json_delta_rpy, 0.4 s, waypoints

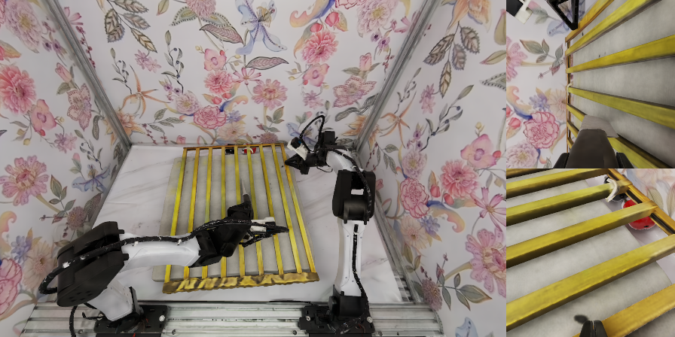R 557 -200 98, 31 81 -49, 93 -36 0, 0. L 293 -32 159, 87 -32 -36, -40 -4 -92, 33. Camera -126 -41 842, 66 -1 -75, 0 -100 1

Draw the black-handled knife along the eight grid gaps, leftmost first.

{"right": {"position": {"x": -2.1, "y": -1.8, "z": -17.3}, "rotation": {"roll": -3.3, "pitch": 2.4, "yaw": -1.0}}, "left": {"position": {"x": -67.5, "y": 12.4, "z": -22.6}, "rotation": {"roll": 1.5, "pitch": 3.9, "yaw": -0.6}, "grip": 0.00}}
